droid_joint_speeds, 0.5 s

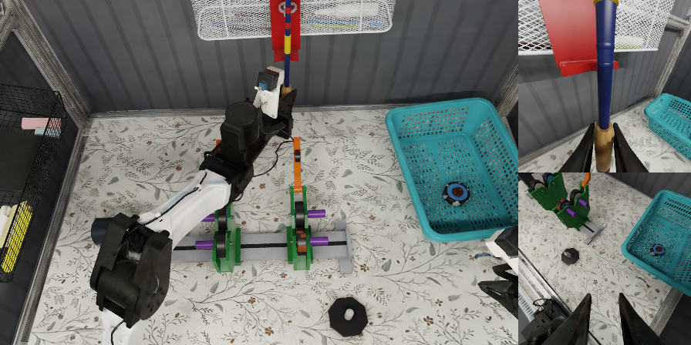R joints -46 65 64 -85 -42 -84, 200 -338 229, 49 45 -74, 67 -74 0, 36. L joints -28 128 99 25 1 0, 589 -11 262, 87 -49 -6, -49 -87 1, 22. Camera -16 -7 924, 53 7 -85, 2 -100 -7

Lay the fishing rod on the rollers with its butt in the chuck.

[0.00, 0.00, 0.00, 0.00, 0.00, 0.00, 0.60, 0.00, -0.01, 0.00, 0.01, 0.00, 0.00, 1.00]
